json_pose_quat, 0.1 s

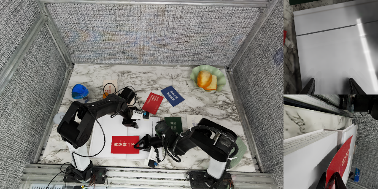R 140 60 44, -11 90 -42, -2 42 91, 13. L 275 63 43, -7 -49 -87, -99 16 -1, 49. Camera -132 24 933, 56 2 -83, 4 -100 0
{"right": {"position": [0.140, 0.060, 0.044], "rotation": [0.039, 0.039, -0.841, -0.538], "gripper": 0.013}, "left": {"position": [0.275, 0.063, 0.043], "rotation": [0.193, 0.626, -0.736, 0.170], "gripper": 0.049}}

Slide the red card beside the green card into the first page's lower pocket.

{"right": {"position": [0.138, 0.071, 0.046], "rotation": [0.039, 0.050, -0.838, -0.542], "gripper": 0.014}, "left": {"position": [0.270, 0.069, 0.032], "rotation": [0.186, 0.630, -0.740, 0.148], "gripper": 0.050}}
